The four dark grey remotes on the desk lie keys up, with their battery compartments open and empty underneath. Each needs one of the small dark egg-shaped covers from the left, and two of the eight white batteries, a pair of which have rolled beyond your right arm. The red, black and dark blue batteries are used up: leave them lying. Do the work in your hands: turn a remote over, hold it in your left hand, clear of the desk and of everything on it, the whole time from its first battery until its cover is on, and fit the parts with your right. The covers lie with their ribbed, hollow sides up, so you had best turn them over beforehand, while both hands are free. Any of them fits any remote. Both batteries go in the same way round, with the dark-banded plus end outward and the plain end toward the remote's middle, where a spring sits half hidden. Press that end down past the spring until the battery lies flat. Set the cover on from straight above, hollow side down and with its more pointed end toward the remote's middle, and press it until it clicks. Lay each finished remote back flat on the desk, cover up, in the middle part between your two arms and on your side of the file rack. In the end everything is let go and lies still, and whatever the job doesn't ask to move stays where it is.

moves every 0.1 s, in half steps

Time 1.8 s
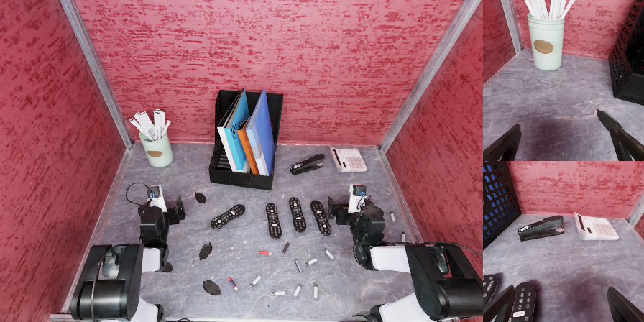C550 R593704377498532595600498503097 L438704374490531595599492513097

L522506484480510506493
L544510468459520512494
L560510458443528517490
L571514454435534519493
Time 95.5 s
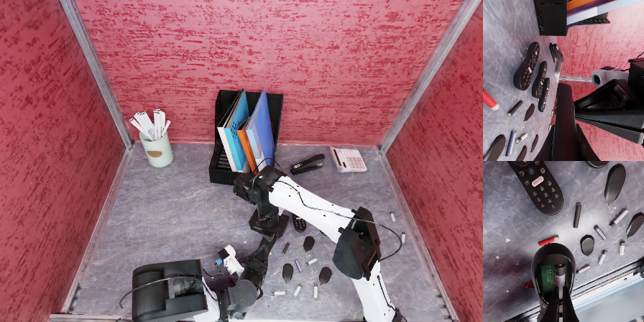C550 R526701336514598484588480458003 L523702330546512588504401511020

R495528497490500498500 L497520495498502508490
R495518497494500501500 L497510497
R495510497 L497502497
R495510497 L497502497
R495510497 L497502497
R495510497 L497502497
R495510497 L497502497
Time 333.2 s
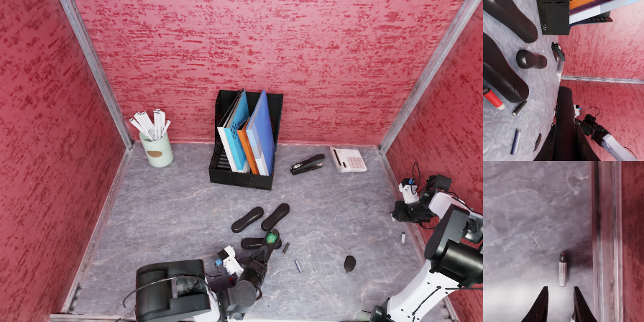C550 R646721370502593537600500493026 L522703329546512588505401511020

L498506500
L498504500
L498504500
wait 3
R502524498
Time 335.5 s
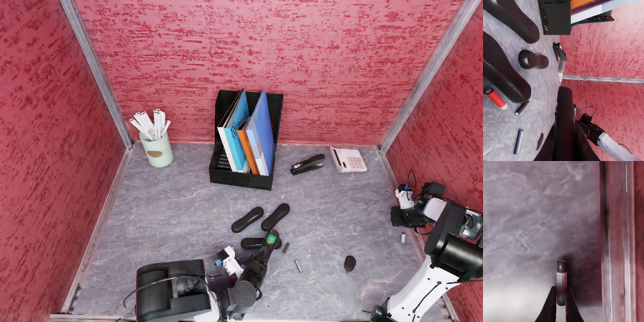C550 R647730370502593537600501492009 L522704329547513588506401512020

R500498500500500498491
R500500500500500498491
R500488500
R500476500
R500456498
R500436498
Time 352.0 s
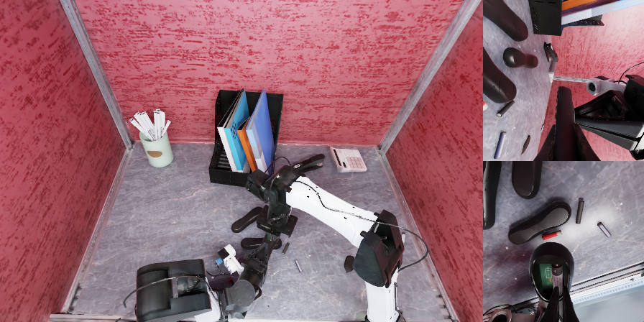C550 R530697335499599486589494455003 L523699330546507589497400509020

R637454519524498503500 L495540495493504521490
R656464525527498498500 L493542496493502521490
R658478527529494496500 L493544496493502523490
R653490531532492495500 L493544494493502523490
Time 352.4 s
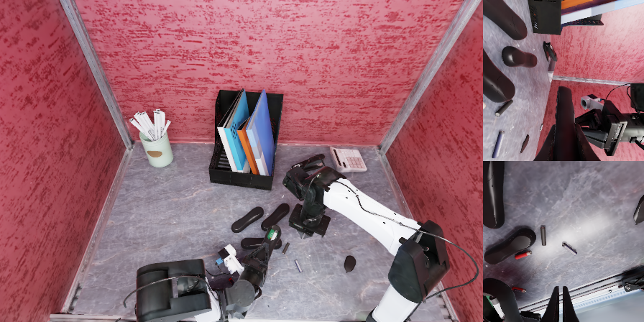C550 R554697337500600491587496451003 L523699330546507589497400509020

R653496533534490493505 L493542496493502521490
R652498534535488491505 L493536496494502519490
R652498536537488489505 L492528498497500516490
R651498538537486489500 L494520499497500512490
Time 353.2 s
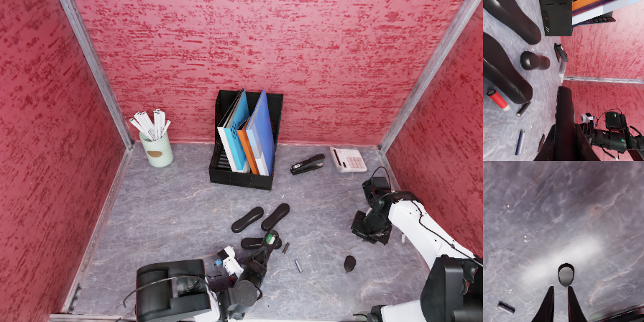C550 R600708341505600507586499449013 L522704330546514588507401512020

R651504540535484481505 L500496500
R650508544535482481500 L500496500
R648516546535482481506
R647524548533482480500
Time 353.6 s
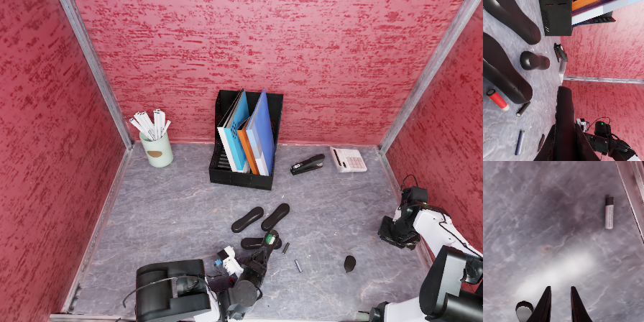C550 R627716343510598517586500449021 L522704330546514588507401512020

R627520547530484482506
R608508548530484482500
R584492547528484483500
R569484539524488485500
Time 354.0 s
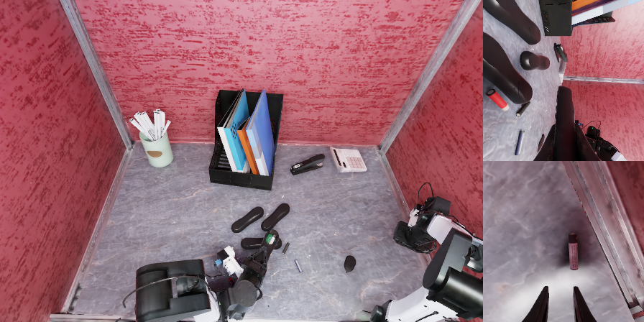C550 R642724346512596525588501453025 L522704330546514588507401512020

R550478533519490486500
R537474528517492487500
R527468526517494489500
R522466523514496491500
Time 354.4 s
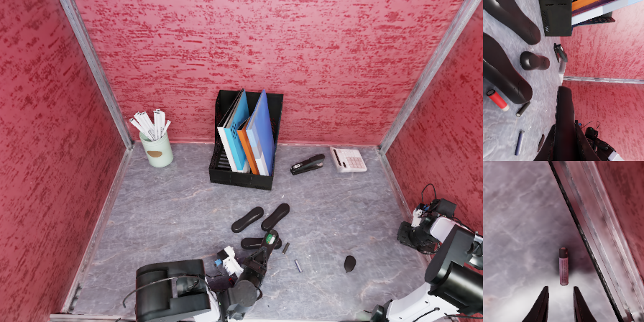C550 R646725347514595529590501455025 L522704330546514588507401512020

R517468518512498492500
R515468515509500494500
R515468515509500494500
R515468515509500494500
R513468515509500494500
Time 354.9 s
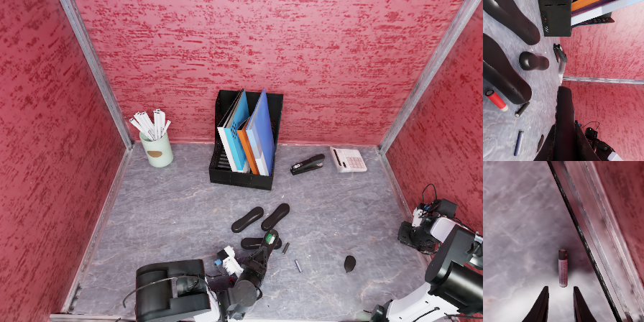C550 R646725348513595529590501456025 L522704330546513588506401512020

R513470515509500494500
R512472513508500493500
R508478510507500495500
R503488505
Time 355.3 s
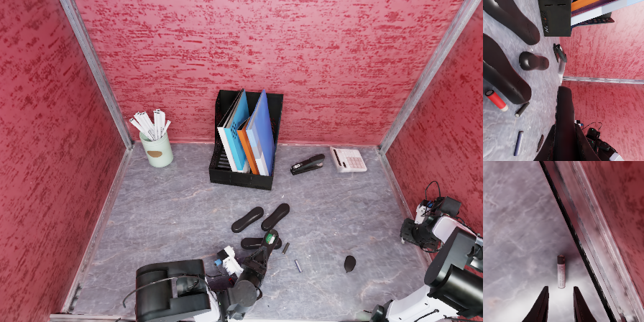C550 R648721350516593533590500456025 L522704330546513588506401512020

hold
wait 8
R498504498
R499528496498496500500
R497552493498492500500
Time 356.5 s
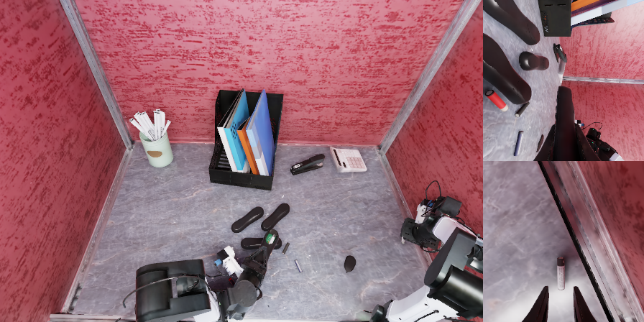C550 R648722350517592535590500457025 L522704330546513588506401512020

R497558493498492502500
R497556495495494503500
R498538500
R500526502
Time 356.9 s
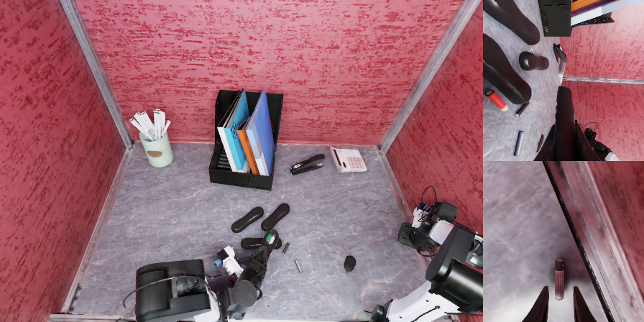C550 R648727350516592535591500459025 L522704330546513588506401512020

R497522497498498502494
R493524494495498503494
R491524492495500503500
R491524492495500503500
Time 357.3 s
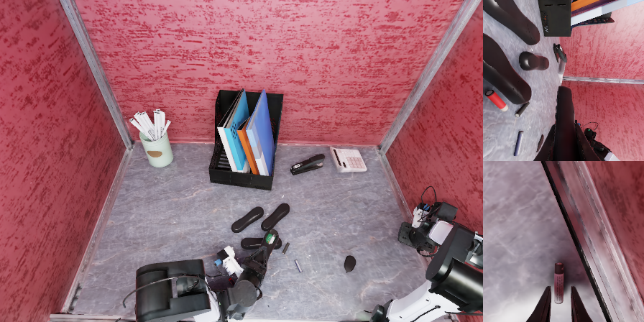C550 R649727350517592536591500459020 L522704330546513588506401512020

R493520492495500503500
R495512495
R498504500498500502480
R500500500500500500480
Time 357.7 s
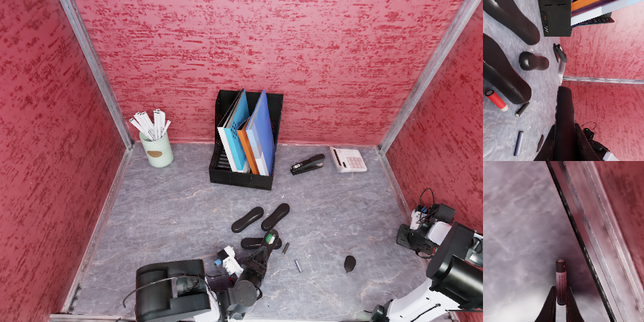C550 R648730349515593534591500459010 L522704330546513588506401512020

R500500500500500500491
R500500500500500500491
R500500500500500500491
R500488500
R500478500
R500458500
R498438500
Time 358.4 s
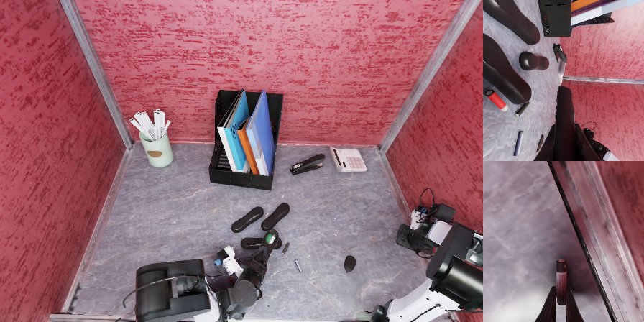C550 R648729348514593533591501459009 L522704330546513588506401512020

R453420498496500501491
R409410495493500503491
R368412486486502507491
R356420475482508508491
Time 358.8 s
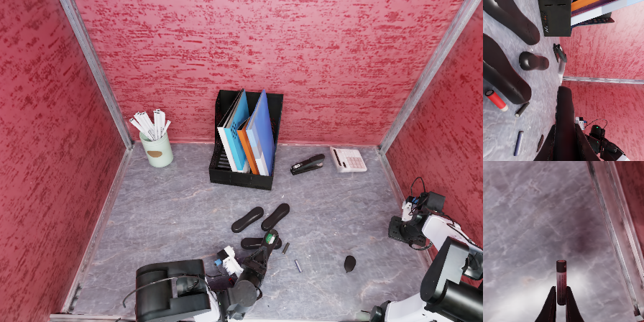C550 R632717350511594532593501464009 L522704330546513588506401512020

R362428465478514510491
R366434459478518510491
R366440457476520507491
R364444457476520507491
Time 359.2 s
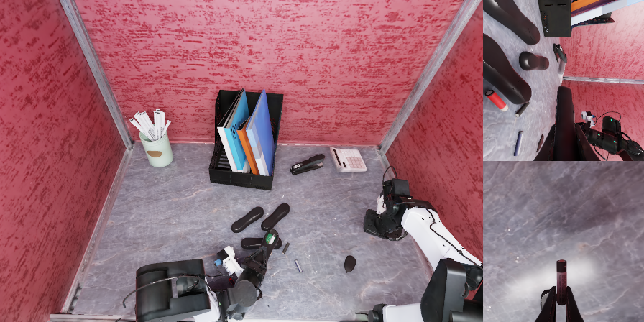C550 R608708348505597523594503466009 L522704330546513588506401512020

R364446457478522506491
R368448458479522504491
R369450460479524504491
R371456462477524503491
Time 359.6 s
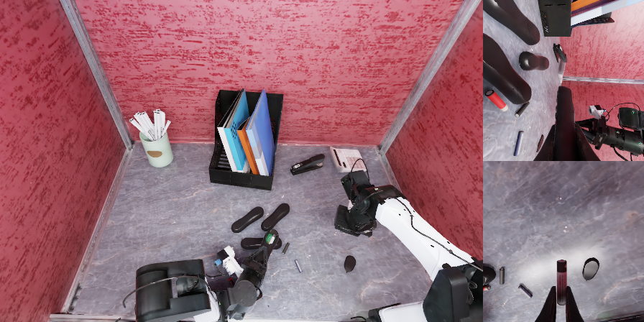C550 R582701344501599514594504465009 L522704330546513588506401512020

R373458463475524501491
R371456462477522501491
R369454460477522503491
R369454460477520503491
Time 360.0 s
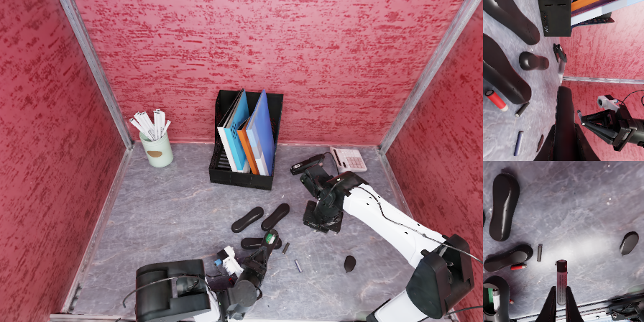C550 R557695342498600506593504463009 L522704330546513588506401512020

R369460460475520503491
R369468460475518503491
R369488460473516500491
R372504458473516500491
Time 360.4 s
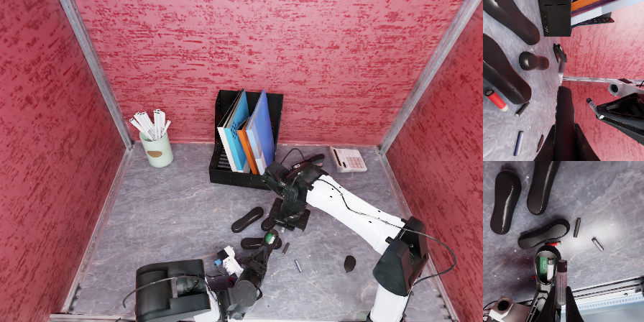C550 R532692339494600496592504460009 L522704330546513588506401512020

R421516467480514498491
R471518473485514495491
R508508481491512494491
R516506491495510495491
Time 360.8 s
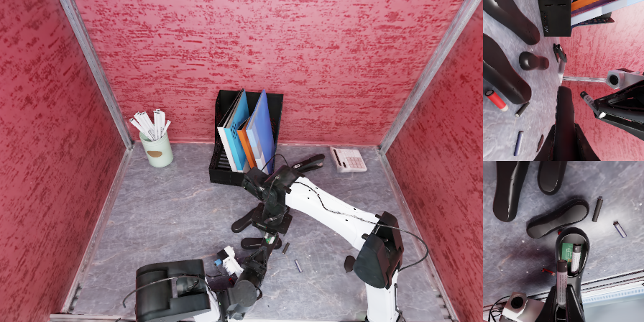C550 R523695336493599490590502457009 L522704330546513588506401512020

R516506491497506495491
R515500495497506495491
R513494497499506496491
R513490497499506496491
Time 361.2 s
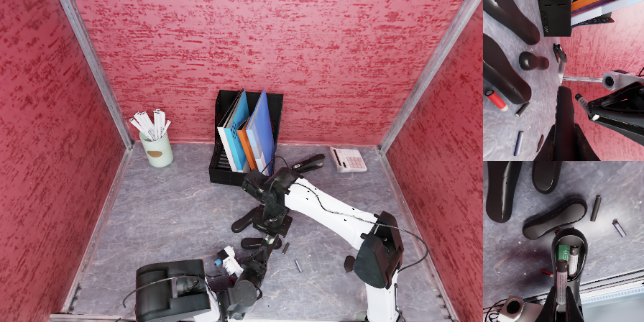C550 R523697335494599489590501457009 L522704330546513588506401512020

R513490497
R513490497
R513490497
R513492499
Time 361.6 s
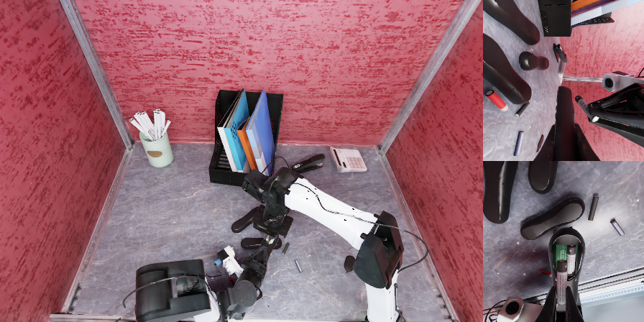C550 R524697335495599488589499455009 L522704330546513588506401512020

R508492500
R506492501
R502492502
R500492502
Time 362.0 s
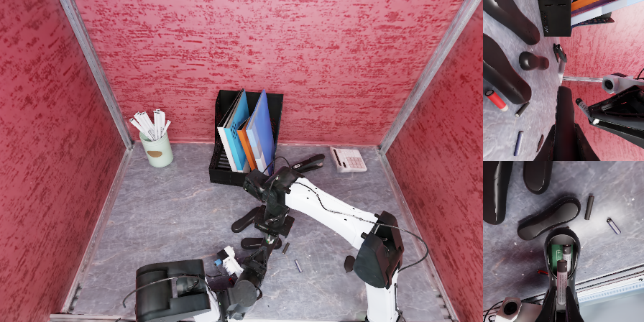C550 R525696335496599488589498454009 L522704330546513588506401512020

R499494504
R500496502
hold
hold
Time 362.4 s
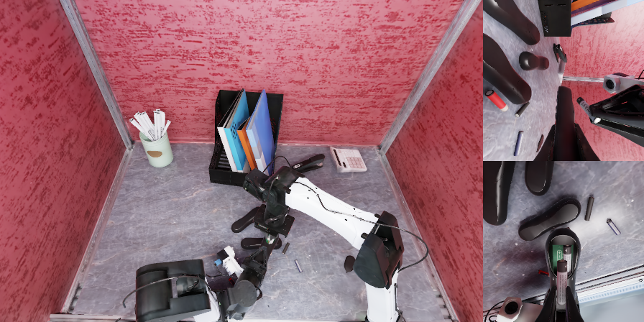C550 R525696335496599488589498454009 L522704330546513588506401512020

R499504504492498507491
R497510505485498511491
R497516505479498514491
R493520503477496513491
R489528496482494508491
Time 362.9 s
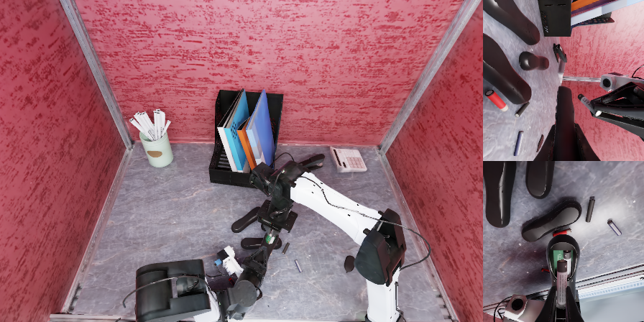C550 R526695338490598484588501452009 L522704330546513588506401512020

R488536491485494505491
R488536489487494501491
R490538492489494502491
R493538494490494500491
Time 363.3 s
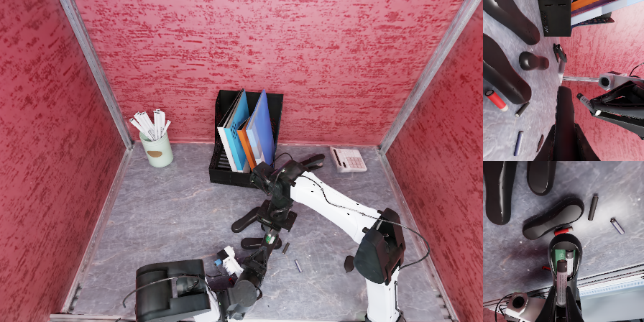C550 R526696337489598483588502453009 L522704330546513588506401512020

R493538494490496500491
R493536494490496500491
R493536494490496500491
R495536493490496500491
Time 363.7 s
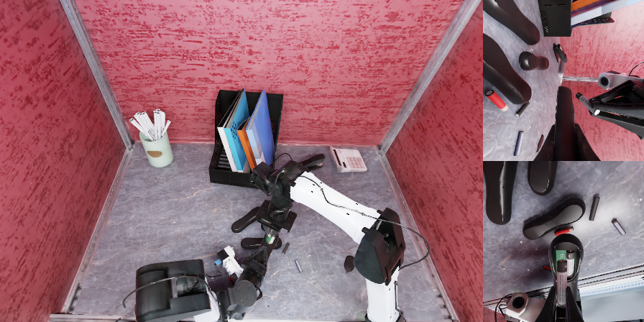C550 R525696338488598483588502453009 L522704330546513588506401512020

R495536493490496498491
R495530495490496498491
R496518499494498501491
R496504499
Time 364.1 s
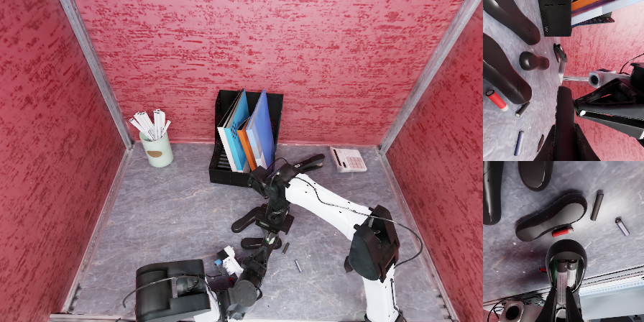C550 R525700337489597477589499455009 L522704330546514588507401512020

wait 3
R502498502
R503498505
R503494503502500498514
R503490503502500498508
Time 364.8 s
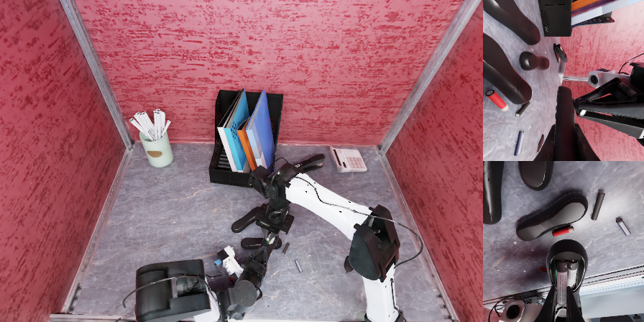C550 R525700337488597477589500455015 L522704330546514588507401512020

R503492503502500498506
R503492503
R502486498514500493500
R503480497528500485500
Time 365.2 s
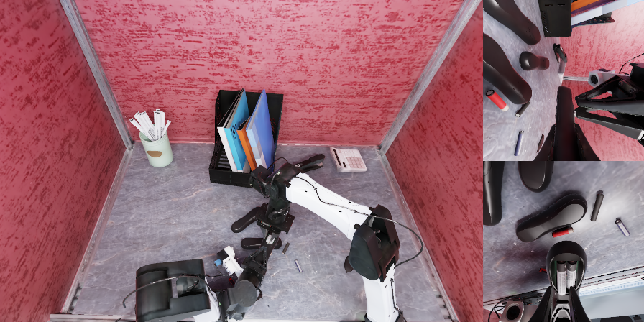C550 R525701337490597478589499455017 L522704330546514588507401512020

R503480497527500487500
R501478496522500492500
R502478502515502497500
R503484505511504498500
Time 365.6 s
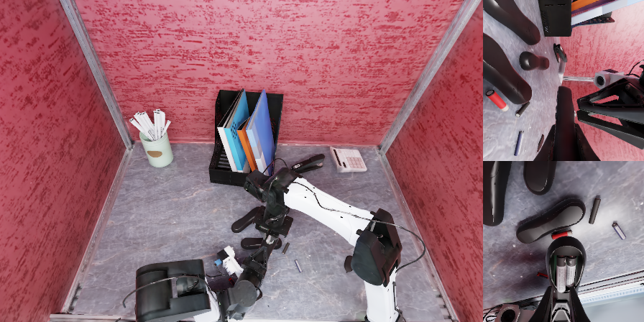C550 R525700336494599485590499457017 L522704330546514588507401512020

R503486503508504500500
R502486502508504500500
R502486502506504499500
R502488500
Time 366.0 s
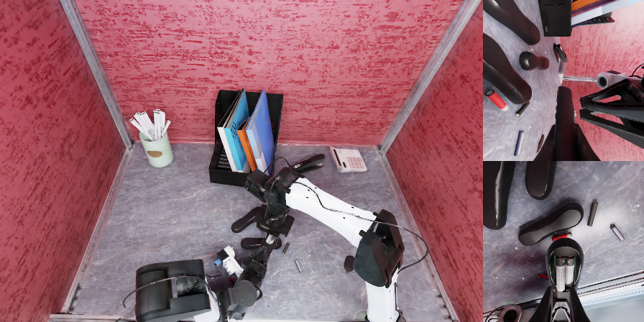C550 R525699337495599488589500455017 L522704330546514588506401512020

R500494500
R498496498
R498498498
R498498498
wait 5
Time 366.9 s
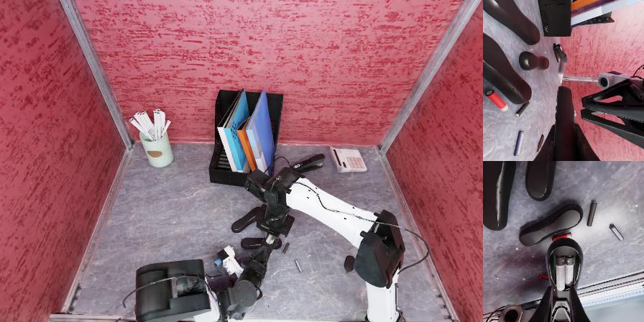C550 R525699337495599489589500454017 L522704330546513588506401512020

R498500498500498502489
R497504497500498502489
R495510497
R497516497
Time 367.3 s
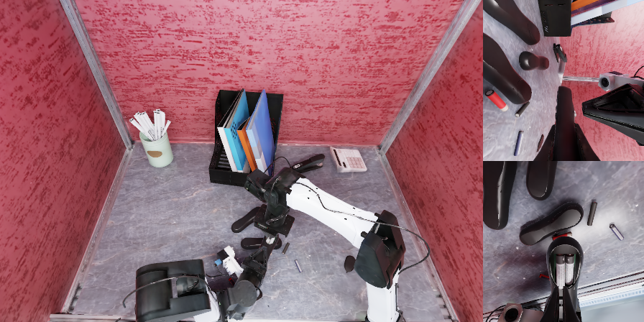C550 R525698337495599489589500454003 L522704330546513588506401512020

R497522497
R497526497
R493546494 L500484500
R490560492 L500470500
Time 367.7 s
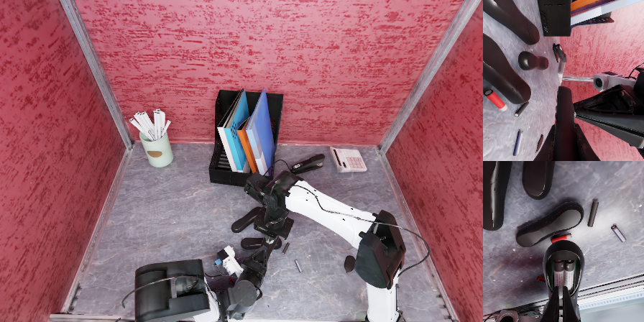C550 R525701336495599489589500455003 L522704330546513588506401512020

R490566492 L500462500
R490564492 L503452503502500492490
R493558494495500497500 L507450504503500484490
R497552497493502494500 L511446504507500479490
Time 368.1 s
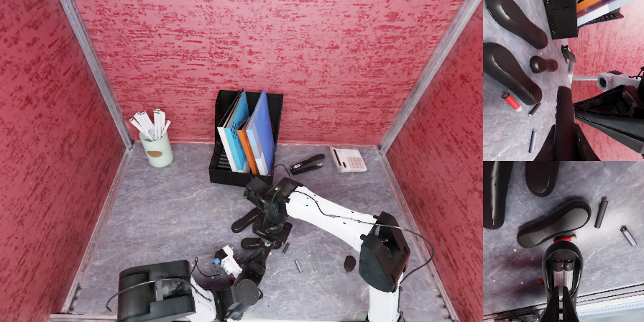C550 R524704335492599492590504456003 L520706329544521587518403515020

R500548498493502494500 L516440503507500475490
R501548496493502494500 L516440503508500473490
R501548496496502501500 L516440503508500473490
R501546496500504508500 L515440505508500473490
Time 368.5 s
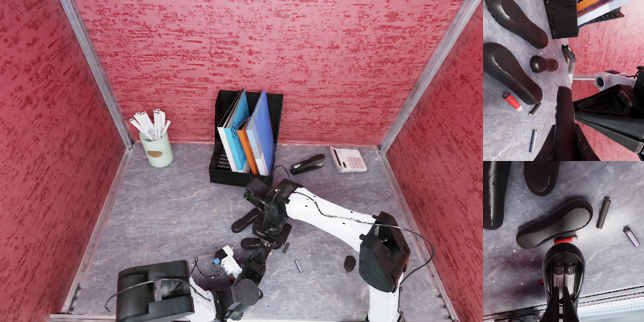C550 R523706335490599492589505456003 L520706329545522587519403515020

R502538498503504513500 L513442505508498473490
R502530500506504518500 L515436507508498471490
R502530500504504519500 L513438507508496471490
R500536498504504519500 L513442507508496473490
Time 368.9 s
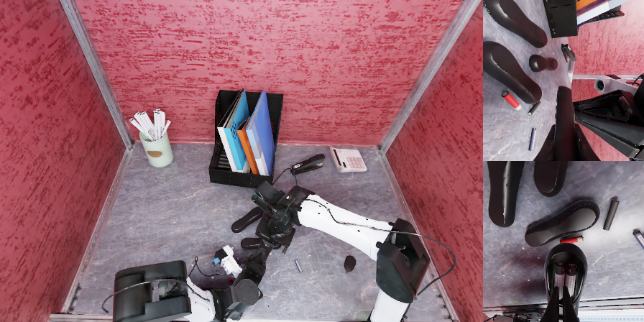C550 R524705335479598500587519455003 L520705329545522586518403515020

R500540498499502512500 L513448507507496475490
R501544496 L513452507507498475490
R505536497491502496500 L515462505507498477490
R511530494490502492500 L518472502505500477490
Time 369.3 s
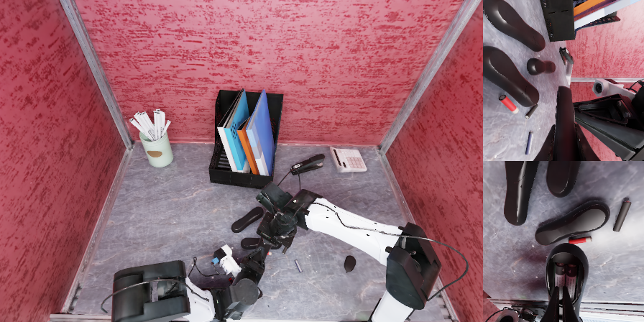C550 R522703336472596503586527456003 L519704329543520588516402514020

R515528495488502489500 L518480502505502478490
R518526494488502489500 L520488500504504480490
R518528492486500489500 L521500498501506484490
R518526492486500489500 L519508496501508488490
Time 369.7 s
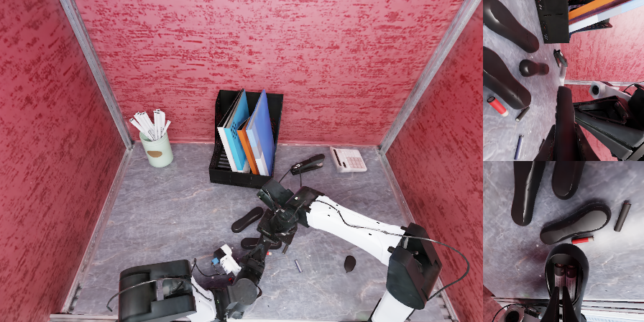C550 R522701337471596504585527455003 L520702330542515589509401512020

R516524491488500489500 L517516496500508492490
R514526491488500489500 L518520494499508496490
R513530488488498489500 L516524493498508502490
R514532491488498489500 L514526493497510503490
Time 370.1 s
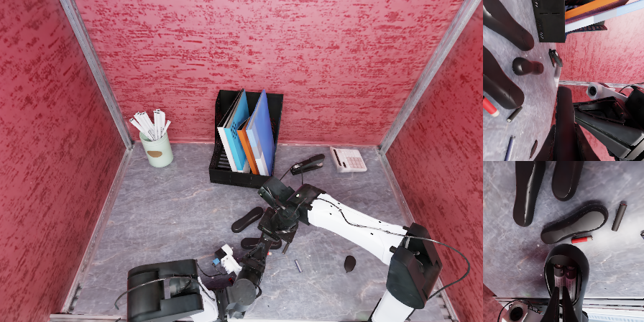C550 R523700337472596504585527454003 L520700331542511590503401510020

R513536488488498489500 L512528490497510505490
R513538488488498489500 L512530490496510507490
R513538488488498489500 L512530490496510509490
R513538488488498491500 L510528492496510509490
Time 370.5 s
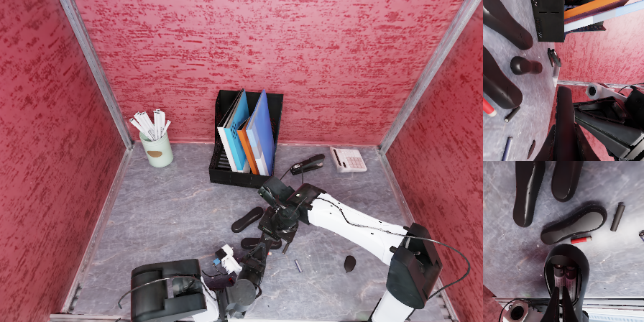C550 R523700337473596504585526454003 L521700331542510590502401510020

R511538488488498491500 L508528491496508509490
R508534490490498492500 L506524491496508509490
R506526491493498494500 L503518495496506507490
R504518493495498497500 L501510496497504505490
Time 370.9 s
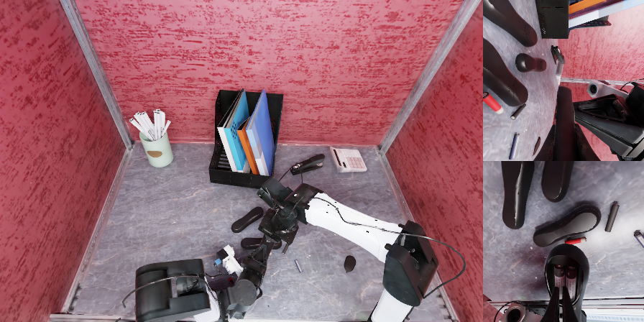C550 R525702337476597501585522453003 L522703330545512589505401511020

R501516494 L499508496
R501516496 L497508497
R499514496 L497506497
R499512496 L496504499
